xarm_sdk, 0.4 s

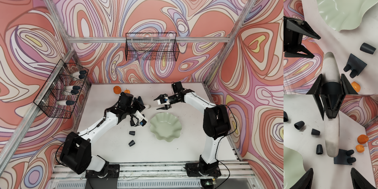R 382 -45 165, 0 88 -48, 86 24 44, 64. L 336 59 189, 48 -62 -62, -22 60 -77, 32. Camera -119 65 896, 63 0 -78, -1 -100 -1
right.set_servo_cartesian([382.5, -44.7, 165.3, 137.8, -49.2, 140.2])
right.set_gripper_position(567)
left.set_servo_cartesian([336.3, 58.6, 189.3, -128.8, 8.4, -149.4])
left.set_gripper_position(287)

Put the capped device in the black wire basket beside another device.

right.set_servo_cartesian([377.5, -105.8, 174.9, 161.5, -45.5, 90.2])
right.set_gripper_position(574)
left.set_servo_cartesian([287.2, 155.8, 257.5, -129.9, -9.0, -117.0])
left.set_gripper_position(0)
